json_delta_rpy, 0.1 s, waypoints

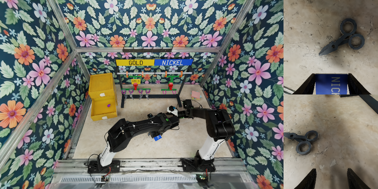R 332 -146 53, 15 83 -54, 98 -19 -2, 52. L 197 -29 89, 23 14 -96, 45 -89 -2, 51. Camera -117 68 886, 63 -1 -77, -1 -100 0

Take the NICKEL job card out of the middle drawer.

{"right": {"position": {"x": 1.0, "y": 0.1, "z": 0.5}, "rotation": {"roll": 0.1, "pitch": -0.2, "yaw": 0.0}, "grip": 0.60}, "left": {"position": {"x": -0.4, "y": -35.0, "z": -25.0}, "rotation": {"roll": 0.3, "pitch": -1.5, "yaw": 2.3}, "grip": 0.51}}
